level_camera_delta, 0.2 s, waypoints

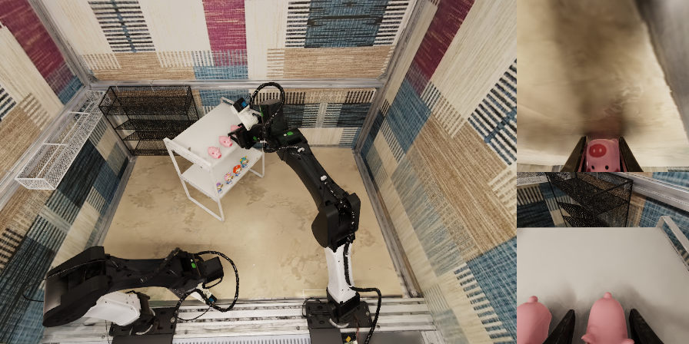R -82 550 623, -74 39 55, 60 0 80, 51. L -264 882 230, -32 91 25, -55 3 -84, 26. Camera 898, -1 78 63, 100 1 0

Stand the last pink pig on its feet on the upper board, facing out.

R500500500500500500501 L501481498499494500493
